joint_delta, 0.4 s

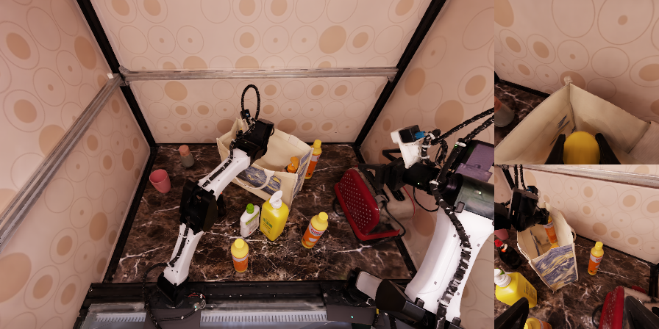R joints -24 66 102 -76 -51 -34, 254 -296 433, 80 45 -41, 49 -87 0, 95. L joints -36 131 127 -28 -49 -28, 563 66 266, 89 29 -34, 33 -94 5, 30. Camera -129 60 881, 64 -1 -77, -1 -100 0

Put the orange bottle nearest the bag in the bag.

L509531504500487487470
